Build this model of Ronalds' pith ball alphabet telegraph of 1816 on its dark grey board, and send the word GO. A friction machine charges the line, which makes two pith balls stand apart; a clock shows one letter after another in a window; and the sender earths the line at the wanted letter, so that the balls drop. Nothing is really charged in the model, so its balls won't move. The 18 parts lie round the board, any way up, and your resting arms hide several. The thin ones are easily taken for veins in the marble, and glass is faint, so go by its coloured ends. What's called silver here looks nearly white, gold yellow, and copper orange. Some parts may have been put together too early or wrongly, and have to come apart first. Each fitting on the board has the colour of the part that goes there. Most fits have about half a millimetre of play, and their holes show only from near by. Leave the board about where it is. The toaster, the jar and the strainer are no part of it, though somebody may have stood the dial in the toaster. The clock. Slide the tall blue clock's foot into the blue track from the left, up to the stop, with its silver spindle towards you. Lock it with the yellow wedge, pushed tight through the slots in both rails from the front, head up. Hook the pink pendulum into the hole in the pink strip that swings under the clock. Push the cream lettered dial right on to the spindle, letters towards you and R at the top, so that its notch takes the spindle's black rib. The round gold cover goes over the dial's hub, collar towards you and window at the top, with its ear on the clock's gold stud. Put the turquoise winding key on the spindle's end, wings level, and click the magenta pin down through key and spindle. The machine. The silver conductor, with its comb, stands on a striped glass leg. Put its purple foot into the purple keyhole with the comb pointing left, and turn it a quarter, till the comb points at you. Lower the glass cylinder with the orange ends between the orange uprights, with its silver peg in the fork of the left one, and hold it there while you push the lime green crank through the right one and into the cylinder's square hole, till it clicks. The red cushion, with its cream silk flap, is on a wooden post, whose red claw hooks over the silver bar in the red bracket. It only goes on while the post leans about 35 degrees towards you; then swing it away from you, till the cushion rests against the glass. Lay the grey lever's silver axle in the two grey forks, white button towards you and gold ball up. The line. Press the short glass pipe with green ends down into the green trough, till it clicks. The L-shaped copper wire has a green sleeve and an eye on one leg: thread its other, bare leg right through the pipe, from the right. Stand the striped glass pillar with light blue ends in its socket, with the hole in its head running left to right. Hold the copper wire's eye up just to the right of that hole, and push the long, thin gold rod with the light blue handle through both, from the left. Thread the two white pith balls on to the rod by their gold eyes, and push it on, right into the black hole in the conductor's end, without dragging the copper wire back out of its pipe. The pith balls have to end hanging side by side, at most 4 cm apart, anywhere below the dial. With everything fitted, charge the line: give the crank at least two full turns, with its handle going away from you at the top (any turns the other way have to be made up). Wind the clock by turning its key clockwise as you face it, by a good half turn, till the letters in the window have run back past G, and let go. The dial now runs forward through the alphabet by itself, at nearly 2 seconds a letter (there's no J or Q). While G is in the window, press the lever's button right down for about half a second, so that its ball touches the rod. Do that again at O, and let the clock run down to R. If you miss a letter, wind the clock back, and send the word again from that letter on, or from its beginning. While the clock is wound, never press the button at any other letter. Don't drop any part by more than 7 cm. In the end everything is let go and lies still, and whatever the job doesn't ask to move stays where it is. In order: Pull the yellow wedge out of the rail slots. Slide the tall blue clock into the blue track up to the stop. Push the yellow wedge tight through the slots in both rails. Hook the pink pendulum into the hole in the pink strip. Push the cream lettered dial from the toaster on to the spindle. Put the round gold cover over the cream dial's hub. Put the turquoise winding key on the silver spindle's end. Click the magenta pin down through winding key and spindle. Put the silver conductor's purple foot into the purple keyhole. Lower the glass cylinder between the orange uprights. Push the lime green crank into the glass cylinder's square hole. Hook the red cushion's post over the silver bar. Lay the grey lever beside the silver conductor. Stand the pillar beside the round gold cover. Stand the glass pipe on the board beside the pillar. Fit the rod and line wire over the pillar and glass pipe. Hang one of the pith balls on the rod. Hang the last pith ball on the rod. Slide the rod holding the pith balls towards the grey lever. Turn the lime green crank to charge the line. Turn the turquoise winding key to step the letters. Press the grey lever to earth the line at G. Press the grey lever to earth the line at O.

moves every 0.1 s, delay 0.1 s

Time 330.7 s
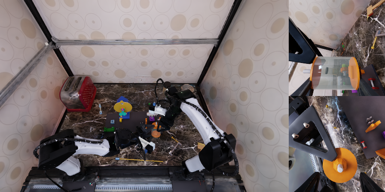C551 R521667329455588483533534588065 L514675326589516543502593463068

R501497502
R501497502
R501499502
hold
hold
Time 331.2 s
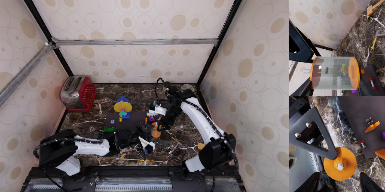C551 R521666330455588483532534589065 L514675326589516543502593463067

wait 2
R509497501495510507500 L498501506493491497490
R517493501491519513500 L495503511486482495490
R524494505488528518493 L494505517478473492490
R523494505489532520493 L494507520473467490490
R520496509489534520492 L494508523471464489490
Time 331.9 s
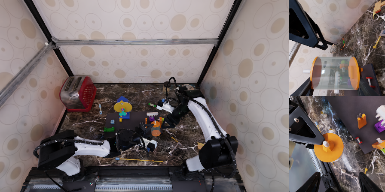C551 R530667333445582488547543577060 L513675328582517554512588454067

R518499515489535519500 L492513525469462490490
R517503521488536517494 L490518524469462492490
R517506524486536515500 L488521523468462493490
R516509525483536514495 L486521521469462493490
R515511526480536514500 L485522519469462494490
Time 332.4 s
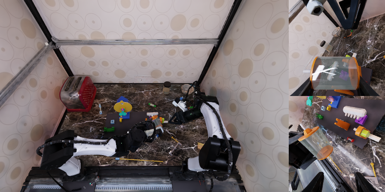C551 R541669339430572506567562540050 L515671336559527576548564440067

R512515525476535513495 L482523518469462495490
R510515524474534513500 L481524517469462495490
R507515522472533512495 L479525515469462496490
R506515520470532511500 L478526513469462497490
R502514518468531510500 L475528514469461498490
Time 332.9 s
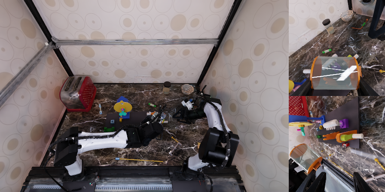C551 R547675347428567515567574489043 L518669342533548581579532448067

R499514516467530510500 L473529513468461499490
R496512516466529508500 L474532510468463499490
R495511516466529507500 L475534507467464499490
R492509515465528505500 L477538505469467499490
R491509514465527504500 L480540503471469499490
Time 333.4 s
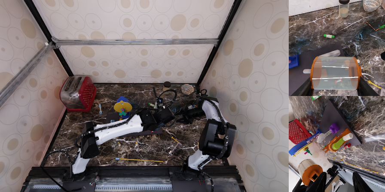C551 R548681352427567511547562438042 L518670351511571569598504480067

R489510512464526502500 L481545501476475501490
R489511510463525501500 L484547500480480503490
R487511508462524499500 L483539496485487506490
R486510507462524498500 L484528495490492507490
R485508504467520497500 L484519494493495507490
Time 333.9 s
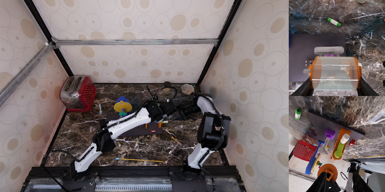C551 R543685356427569503524529407042 L518680355503584554600494505067

R486507501472516496500 L485514495495497507490
R490504498480510497500 L485514496495498507490
R495503497487507498500 L485513497496498508490
R498502496492504499500 L486513497496498508490
R498502496494502499500 L489511498497498507490
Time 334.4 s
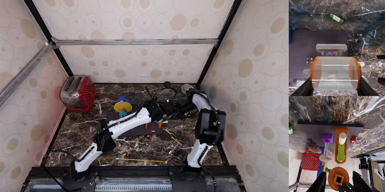C551 R540687358429570496510505401042 L517681354500586551600495507067

R498502496496501499500 L493509499498499505490
R498502496496501499500 L498504500
R498501497497500499500
R498501497 L501497502
R499501498 L501497502
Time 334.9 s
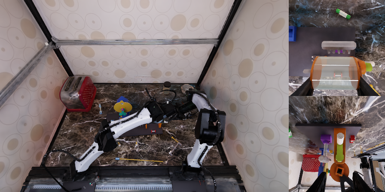C551 R539687357429571495508501400042 L514684353495587549600501508067

L501498502
L501498501
L501498501
L501498501
L501498501
L501498501
L501498501
L501498501
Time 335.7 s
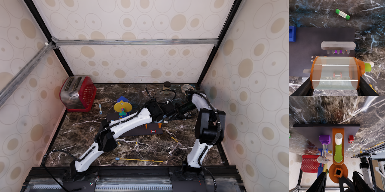C551 R539687357430571494508500400042 L514684353495587549600501509067

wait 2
R495504500500500500491
R491508500500501500491
R487512500501500500495
R486516500
R491511501
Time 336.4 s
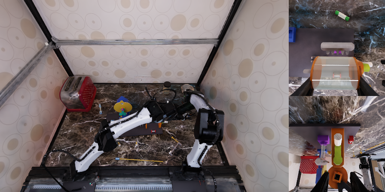C551 R537689356430571493510499400034 L515683354496587550600500509067

R492509503502502501500
R493508503502502501500
R491509502
R492506501
R493506502
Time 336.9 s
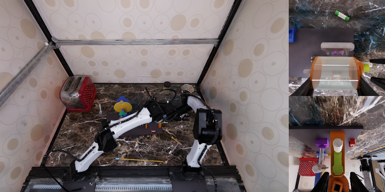C551 R534693356430571493509499400034 L515683354496587550600500509067

R493506502502502502500
R492507501
R491507501
R493504501
R495501502502501502500
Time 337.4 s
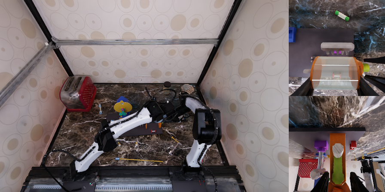C551 R532696356431572493509499400034 L515683354496587550600500509067

R496499502
R496499501
R497499501
R497499501
R497499500
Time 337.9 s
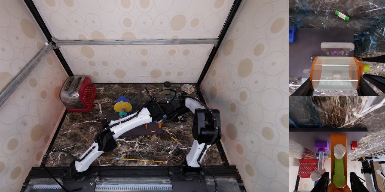C551 R531696357431572494509499400034 L515683354496587550600500509067

R498498500
R498497500
R499497500
R500497500
R500497500
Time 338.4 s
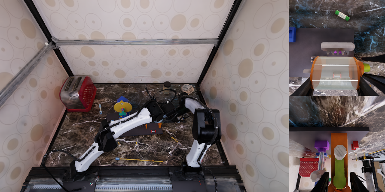C551 R530697357429571494508500400034 L515684354495587550600500509067

R500497500
hold
hold
hold
hold
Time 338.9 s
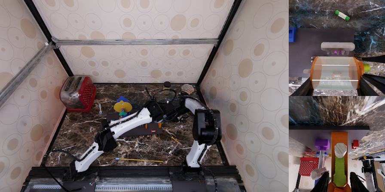C551 R530696357429571495508501400034 L515684354495587550600500509067

R500500500500500500473
R500500500500500500473
R500500500500500500487
R500500500500500500491
R500500500500500500491
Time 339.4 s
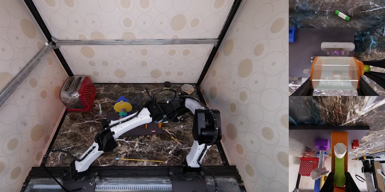C551 R530696357429571495508501400017 L515684354495587550600500509067

R500500500500500500491
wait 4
R503500500
R506500501
R508500501
R510500501
R512500501
R511501501
R511500501
R511500501
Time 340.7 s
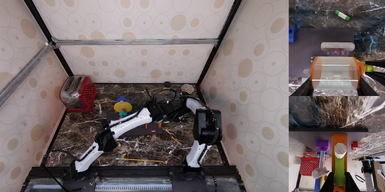C551 R532696357429571496508502400017 L515684354495587550600500509067

R510500500
R508500500
R505500500
R504500500
R504500500
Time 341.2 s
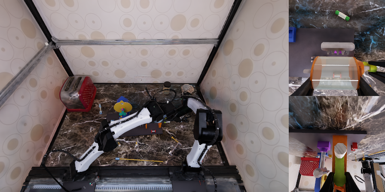C551 R534696357430571496508503400017 L515684354495587550600500509067

R504501500497500501490
R503500500
hold
hold
hold
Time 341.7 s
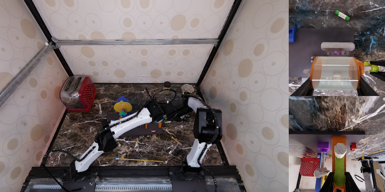C551 R535696357430571494508501400017 L515684354495587550600500509067

hold
L501503498507500500490
L501505497513500500490
L501505497516500500490
L505493499515500496490
L504495501510499495490
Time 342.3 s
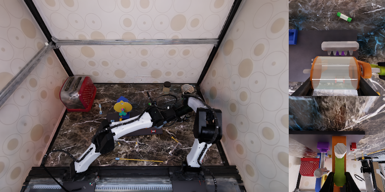C551 R535696357430571494509500400017 L514688353492581558600505508067

L504497501508499494490
L502497501507499495490
L500494500505499496490
L499493499502499496490
L499490499502499497490
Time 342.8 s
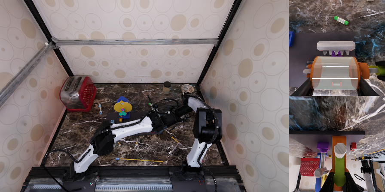C551 R535696357430571494508500400017 L515691353494576564600502507067

L498489500502499497490
L498489500501499497490
L498489500502499497490
L498489499501499497490
L499489500
L499491500
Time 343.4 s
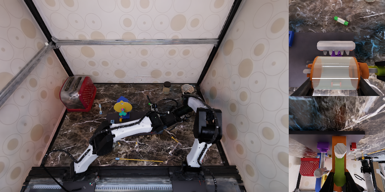C551 R535696357430571494508500400017 L515690353495576565600500508067

L499496500
hold
hold
hold
hold
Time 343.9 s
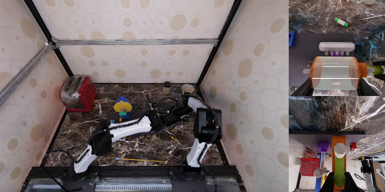C551 R535696357430571494508500400017 L515688352495576565600500508067

L502501501
L503503502
L503506502
L503508502
L503510502
L502512502
L502514501
L501517501
L501516501
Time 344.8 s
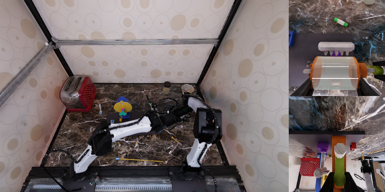C551 R535696357430571494508500400017 L515689353495576565600499508067

L502516501
L501515501
L501513500
L501512500
L501512500
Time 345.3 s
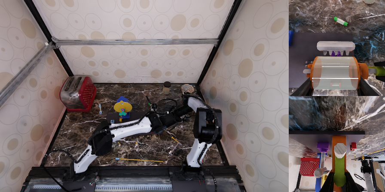C551 R535696357430571494508500400017 L515690353496576565600499508067

L500512500
L500512500
L500511500
L501508500
L501507500
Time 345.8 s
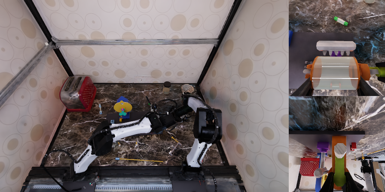C551 R535696357429571494508500400017 L515692353496575566600499508067

L501506500
L501506500
L500506500
L500505500
L501502499
hold
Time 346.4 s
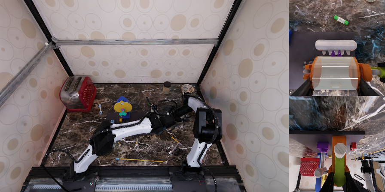C551 R535696357429571494508500400017 L515693353495576565600499508067

hold
R497500499499500499490 L499501501
R494500499497501498490 L499501502
R493500499496501497490 L499501502
R492500499496501496490 L498501502
R493500499490500496490 L499501502
R495500499484500495490
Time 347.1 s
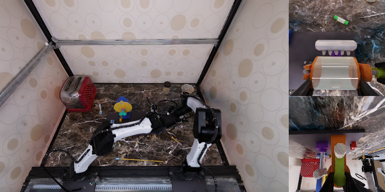C551 R534696357430571493507497400017 L515693353495576565600499508067

R498500500493500496490 L500501501
R500500500506501497490 L501501500
R500500501518500498490
R500500502523500498490
R498500501510499497490 L502500500
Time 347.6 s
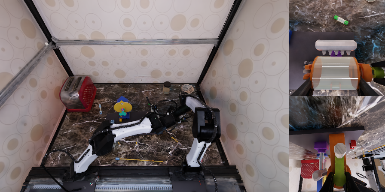C551 R532696357430571493506496400017 L515693353495576565600499508067

R497500501496499496490 L502500500
R495500500492498497490 L502501500
R494500500494498497490 L502501500
R495500500499499497490 L502500500
R494500500500499497490 L503500500
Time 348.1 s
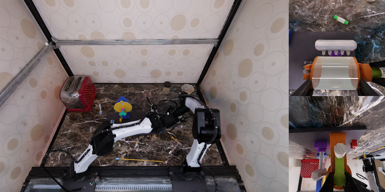C551 R531696357430571493506496400017 L516693353495576565600500508067

R493500500501499497490 L503500500
R494500500501499497490 L503500500
R494500500501499497490 L503500500
R492500500502498497490 L504501500
R495500500502498497490 L502500501
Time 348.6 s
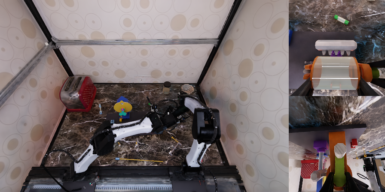C551 R530696356430571492505494400017 L516693353494576565600500509067

R499500501502498497490 L500500502
R499500501502498497490 L500500502
R500500501502498497490 L499500502
R502500501502498497490 L498500502
R502500501502498497490 L498501502
R502500501502498497490 L498501502
R502500501502498497490 L498501502
R502500501502498497490 L498500502
R502500501502498497490 L498500502
R502500501502498497490 L498500502
R502500501502499497490 L498501502
R502500501502499497490 L498500502
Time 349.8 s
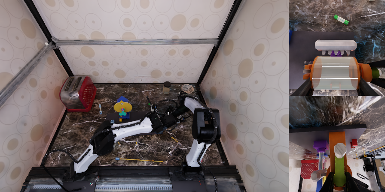C551 R530696356430571492505494400017 L516693353494576565600500509067

L498500502
L498500502
L498500502
L498500502
L498500502
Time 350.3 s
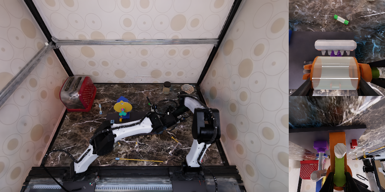C551 R530696357431572492506495400017 L516693353495576565600500508067

L498500502
L498500502
L498500502
L498500502
L498500502
L498500502
R501500501500501500514 L498500502
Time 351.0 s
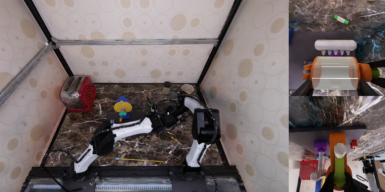C551 R530696357432573492507495400017 L516693353495576565600500508067

R501500501500500500512 L498500502
R501501501500500500509 L498500502
L498500502
L498500502
L498500502
R507494501 L498500502
R514486501 L498500502
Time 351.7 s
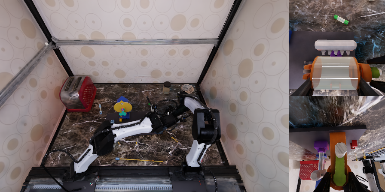C551 R530696357432573492507496400028 L516693353495576565600500508067

R519480501 L498500502
R522478498 L498500502
R514486494496499500500 L498500502
R506494491495499500500 L498500502
R501500490495498500500 L498500502
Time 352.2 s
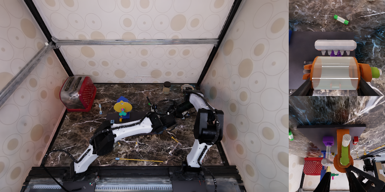C551 R537688360432573496505499400028 L516693353495576565600500508067

R500501492496499500500 L498500502
R500502494497499500500 L498500502
R500502495497499501500 L498500502
R500502496 L498500502
R500502497 L498500502
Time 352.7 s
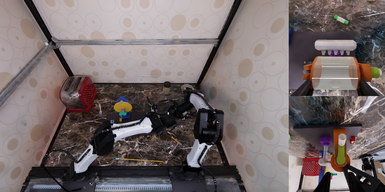C551 R537688358432573494507497400028 L516693353495576565600500508067

R499502498 L498500502
R499502500 L498500502
R500502500 L498500502
R500502501 L498500502
L498500502
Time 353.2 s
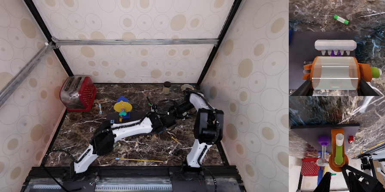C551 R537688357432573492507496400028 L516693353495576565600500508067

L498500502
L498500502
L498500502
L498500502501499500515
L498500502501499500515
